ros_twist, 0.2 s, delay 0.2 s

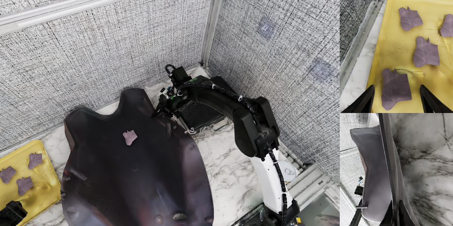R 515 -141 111, 18 80 -57, -39 -47 -79, 8. L 474 453 46, 64 18 -75, 27 -96 0, 65. Camera 152 -2 752, 46 -27 -85, -51 -86 -1

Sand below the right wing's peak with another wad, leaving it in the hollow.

right_twist: {linear: {x: 0.000, y: 0.000, z: 0.000}, angular: {x: 0.00, y: 0.00, z: 0.00}}
right_gripper: {position: 0.001}
left_twist: {linear: {x: 0.010, y: 0.005, z: -0.044}, angular: {x: 0.00, y: -0.01, z: 0.00}}
left_gripper: {position: 0.066}
